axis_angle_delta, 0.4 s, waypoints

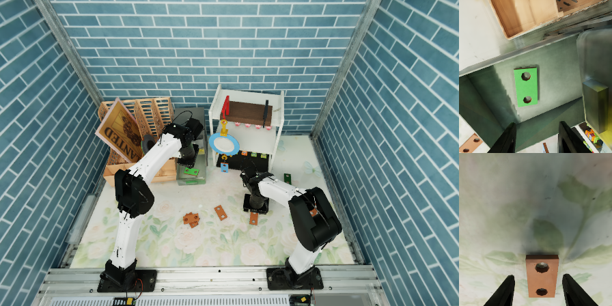R 254 -177 28, 1 2 -100, -19 -98 -2, 51. L 438 101 144, 22 1 -97, 95 -22 22, 45. Camera -128 -60 894, 64 -1 -77, -1 -100 1

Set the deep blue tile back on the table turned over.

right position: -0.3 -0.3 -1.4; rotation: -0.87 0.49 0.00 1.2; gripper: 5.1
left position: 0.0 0.0 0.0; rotation: 0.38 0.92 -0.05 0.1; gripper: 4.4
